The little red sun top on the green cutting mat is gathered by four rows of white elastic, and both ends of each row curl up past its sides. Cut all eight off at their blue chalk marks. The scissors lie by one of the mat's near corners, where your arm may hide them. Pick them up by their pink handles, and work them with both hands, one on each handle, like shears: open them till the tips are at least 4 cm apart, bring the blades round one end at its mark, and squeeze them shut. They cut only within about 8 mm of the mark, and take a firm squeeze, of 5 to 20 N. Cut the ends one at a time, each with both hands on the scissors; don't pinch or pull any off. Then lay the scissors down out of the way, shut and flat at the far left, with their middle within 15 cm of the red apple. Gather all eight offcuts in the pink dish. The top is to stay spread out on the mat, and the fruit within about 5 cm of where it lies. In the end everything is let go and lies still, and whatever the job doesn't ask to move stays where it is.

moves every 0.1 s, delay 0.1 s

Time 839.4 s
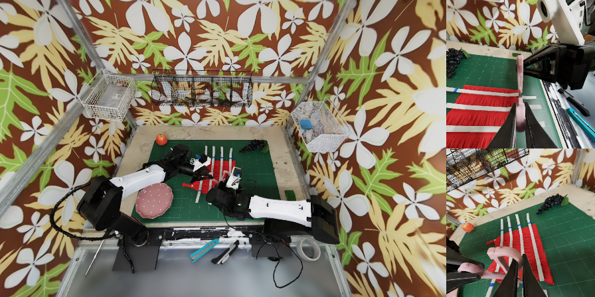C553 R505670341501536593595528488009 L488671340591539489496481402009

R495500499500498487493 L514500499501502512492
R496500498499497488492 L517501498501501511492
R495500497499496489493 L518501496501501510492
R494499497500495490493 L518501496500501509492
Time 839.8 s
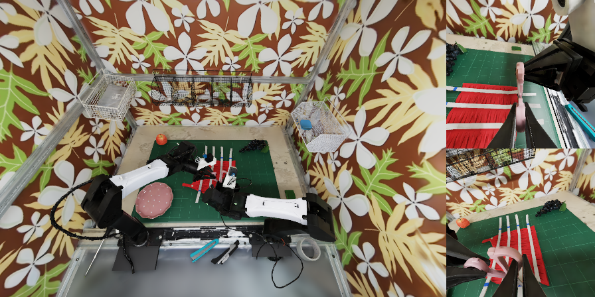C553 R504669341503536593598519490009 L491671340587548487496482402009

R493500497499495490492 L519502496500501508492
R494500498500497495492 L514501497500501504492
R494499498500498498492 L510501498
R500499501500502506492 L497500502500499494492
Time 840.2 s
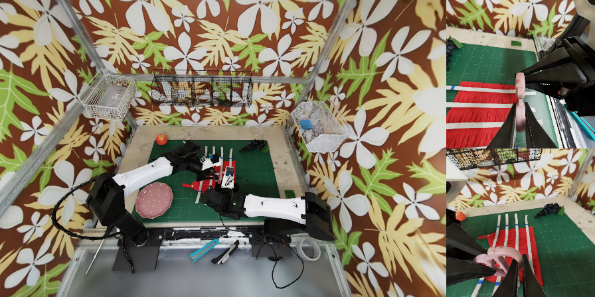C553 R503670341503536593599509493009 L494671339582555487497481402009

R504499503500505512492 L486500505500498488492
R505493502500505515492 L484493504500498485492
R507485502501505516492 L487484502501498486492
R506475501502504513492 L491475502501498488492
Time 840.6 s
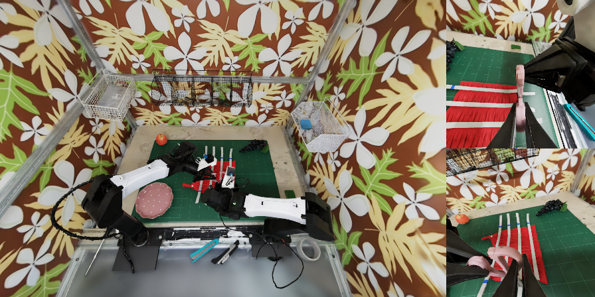C553 R503670341501538593598518491009 L490671339587547487496480402009

R503469501502504511492 L490469502501498489492
R495470502501504510492 L483471502501498490492
R490475502501504509492 L478475501500498490492
R484491502501503509492 L473491501500498491492
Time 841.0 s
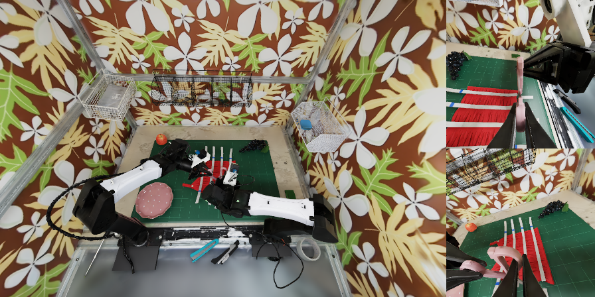C553 R501660342500536593595529489009 L484661341592536489496481402009

R481505502501503509493 L471504501500499492492
R487509501500503507492 L481508501501499495492
R491512501501503504492 L487512500501500497492
R494513501501503503492 L492513500
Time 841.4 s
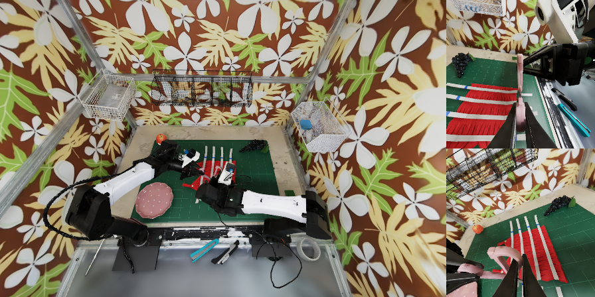C553 R496662342498537593593534488009 L477663341594532489496480402009

R494515501501502502493 L492515501
R497512501502502502493 L495512501
R500512501502503502492 L498511501
R502513501501503501492 L500512501
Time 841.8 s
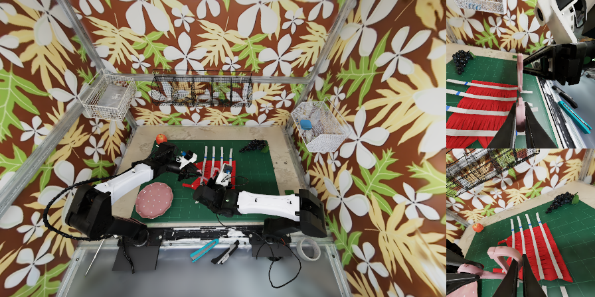C553 R494665342498537593593535488009 L474666341595531490496479402009

R502514501501503501492 L500514502
R503514501501503501493 L501514502
R504514501502503502493 L501513503
R504513501502503502493 L501513503
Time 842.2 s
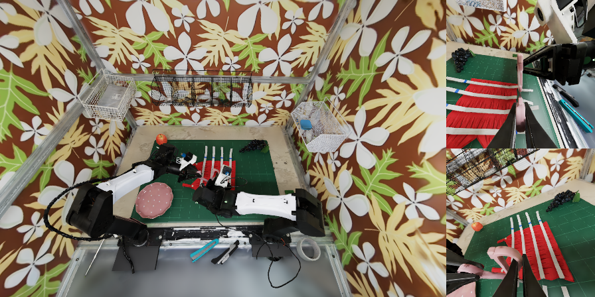C553 R493668342498537593593535488009 L474669341594531490496479402009

R503512502502503501493 L501512503
R503509502 L501509502
R503507501 L501506502
R504505501501503501492 L502504502
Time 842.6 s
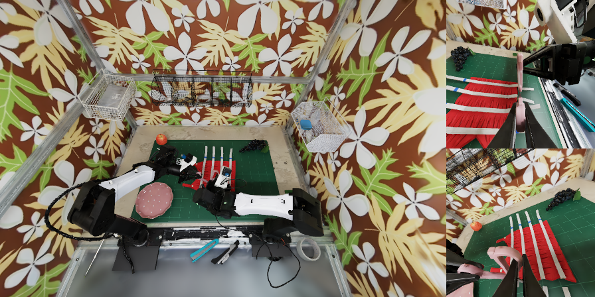C553 R493670342498537593593535488009 L474671341594531490496480402009

R504504501501503501493 L502504502
R504504501501503501493 L502504502
R504504501501503501493 L502504502
R504504501501502501492 L502503502
R504502501501502502493 L502501502
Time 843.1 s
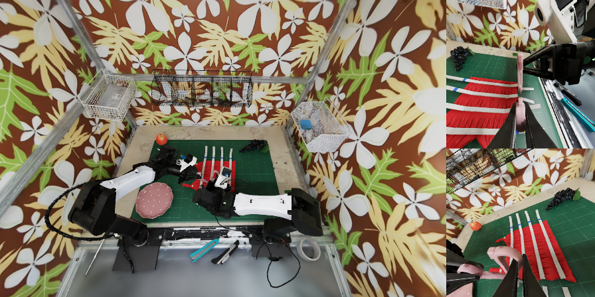C553 R493671342498537593593535488009 L474672341595531490496480402009

R503500501 L501500502
R503499501 L501499502
R502499501 L501499502
hold
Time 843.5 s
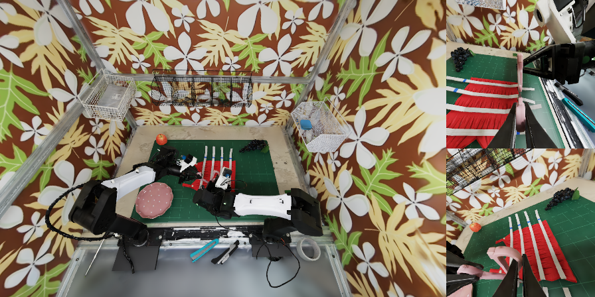C553 R493671342499536593592536487009 L474673341595530490495481402009

hold
R498499500499499496493 L504498500500500504492
R497498500499498492493 L508497499500501509492
R494496501499498489493 L509496499500502512492
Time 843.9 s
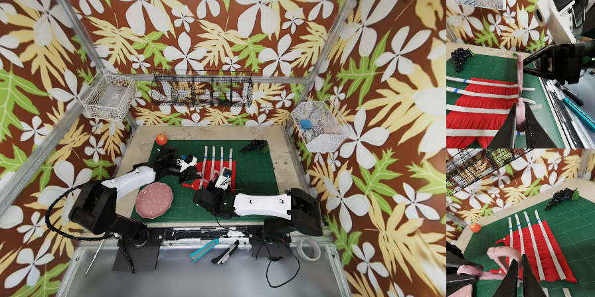C553 R494671342500536593593535487009 L475673341594532490496481402009

R492495501499497487492 L508495500501502513492
R489495501498497487493 L507496498500501512492
R490497500498496487493 L507498497500501512492
R490497499498496487493 L510498495500502512492
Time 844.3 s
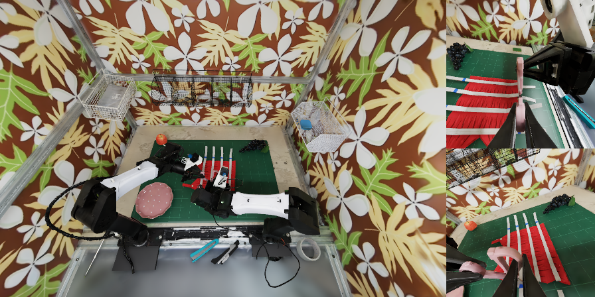C553 R493670342503536593596525488009 L478672341590541489496482402009

R490496498498495488493 L512498495500502512492
R490496497499495489493 L512498495500502511492
R489497497498494490492 L511499493499502510492
R489497498498495494493 L506499494499501507492
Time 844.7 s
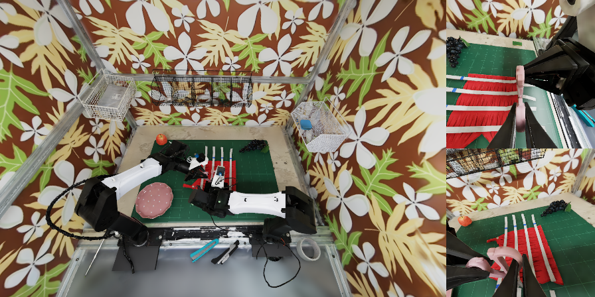C553 R493670342505535593598514489009 L481671341585551488497483402009

R489496498498496497492 L503498495499501504492
R492496501498499504493 L490498499498500497492
R495496504499501511493 L480497503498499490492
R497490503499502514493 L478491502498499487492
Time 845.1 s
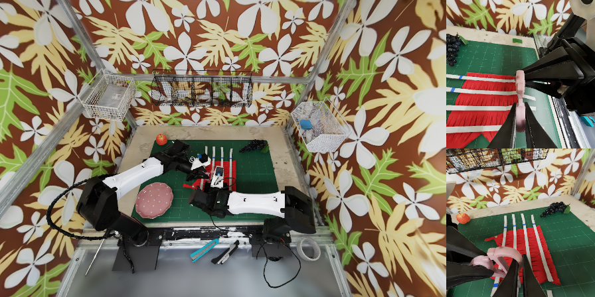C553 R492670342505536593599513490009 L482672341585551488497482402009

R498482501500501515493 L481483499499499487492
R498473500500501512493 L484474498499500490492
R495466500500500510493 L483468498499500491492
R487468501500500508493 L476470498499500491492
